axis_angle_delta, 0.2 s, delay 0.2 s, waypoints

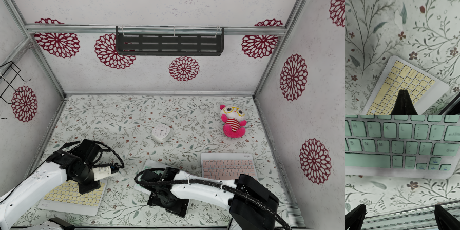R 111 -60 49, -2 3 -100, -32 -95 -2, 92. L 191 231 80, 12 -4 -99, -93 -36 -10, 0. Camera -112 -71 881, 63 -1 -77, 0 -100 1

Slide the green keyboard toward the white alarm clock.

right position: 0.4 -0.3 -1.5; rotation: -0.56 -0.57 -0.60 3.2; gripper: 9.3
left position: 0.0 0.1 0.0; rotation: -0.15 -0.56 0.81 1.0
